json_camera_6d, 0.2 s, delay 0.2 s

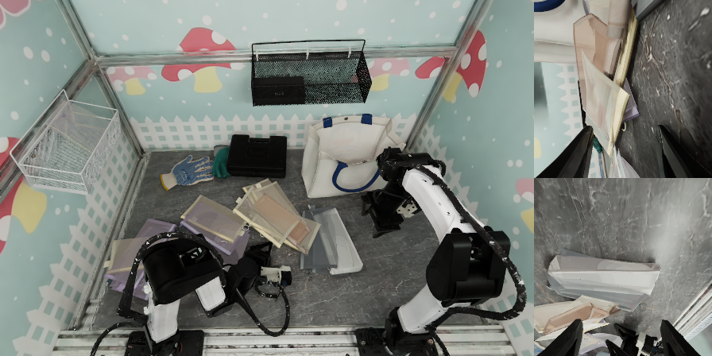R 298 131 825, -14 65 74, 19 75 -63, 70. L 4 234 911, 49 -37 79, -8 88 46, 53. Camera 886, -1 -64 -77
{"right": {"position": [0.298, 0.131, 0.825], "rotation": [0.972, -0.049, 0.230, 0.186, 0.754, -0.629], "gripper": 0.070}, "left": {"position": [0.004, 0.234, 0.911], "rotation": [0.867, 0.290, -0.405, -0.078, 0.883, 0.464], "gripper": 0.053}}

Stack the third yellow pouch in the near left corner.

{"right": {"position": [0.298, 0.131, 0.825], "rotation": [0.972, -0.047, 0.230, 0.186, 0.755, -0.629], "gripper": 0.070}, "left": {"position": [0.012, 0.228, 0.905], "rotation": [0.845, 0.300, -0.442, -0.048, 0.866, 0.498], "gripper": 0.054}}
